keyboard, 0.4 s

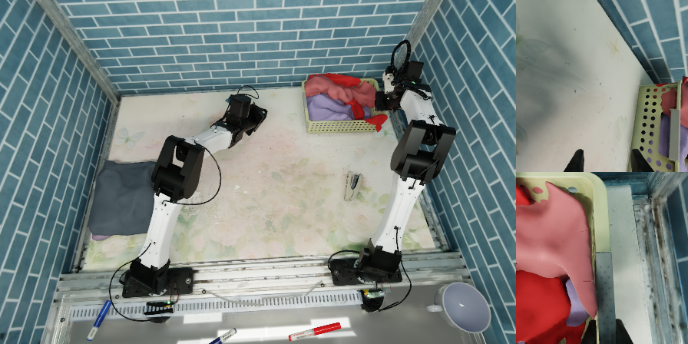R 452 787 689, 4 82 57, 100 -5 -1, 14. L 4 808 657, 49 52 70, 54 -81 23, 37. Camera 868, -1 89 46, 100 1 0

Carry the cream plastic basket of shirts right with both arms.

R> f3 s2 e1 j1 x14 L> a83 r14 s80 k18 q9 l3 x1
